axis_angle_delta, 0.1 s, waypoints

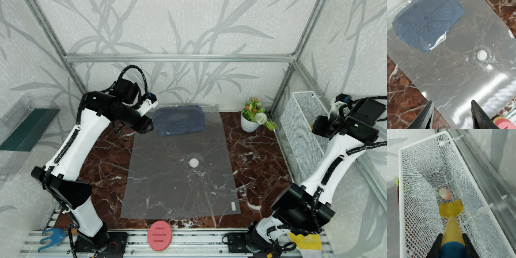R 331 -538 355, 73 -17 -66, -31 -95 -10, 24. L 365 121 312, 37 -30 -88, -61 -79 1, 45. Camera -121 -71 885, 63 1 -77, 0 -100 0

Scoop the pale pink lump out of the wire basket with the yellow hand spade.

right position: 0.6 0.0 0.0; rotation: 0.95 0.27 -0.15 0.4; gripper: 0.0
left position: 0.0 -0.1 0.0; rotation: 0.25 -0.86 -0.44 0.3; gripper: 4.5
